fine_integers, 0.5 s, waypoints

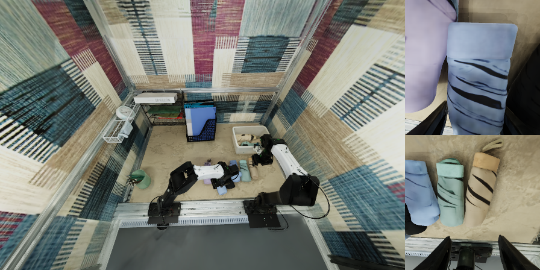R 232 -321 132, -1 3 -100, 6 -100 -3, 63. L 139 -57 21, -1 1 -100, 31 -95 -1, 63. Camera -112 59 889, 63 -1 -78, -2 -100 -1
23164,-32121,13215,-31104,-863,153,6257,13918,-5663,2053,-30939,-4935,189,6349

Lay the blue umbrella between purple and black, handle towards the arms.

22796,-32129,12327,-31371,233,159,6266,13927,-5675,2065,-30951,-4936,163,6306
